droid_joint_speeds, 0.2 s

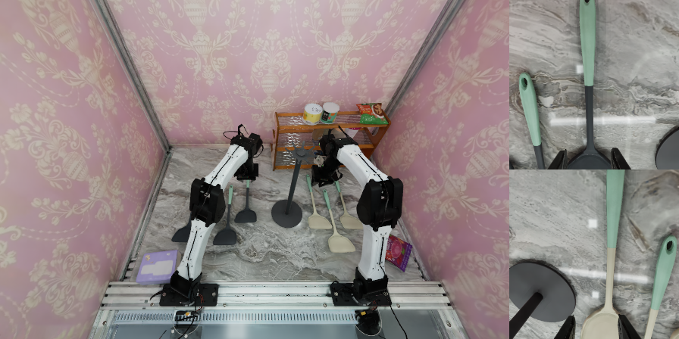R joints 10 121 110 -76 -10 10, 407 -202 111, 0 19 -98, -1 -98 -19, 33. L joints -25 136 135 -85 -2 -25, 432 105 107, 9 1 -100, -1 -100 -1, 34. Camera -125 67 877, 63 0 -78, 0 -100 -1

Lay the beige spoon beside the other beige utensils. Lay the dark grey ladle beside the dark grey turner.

done
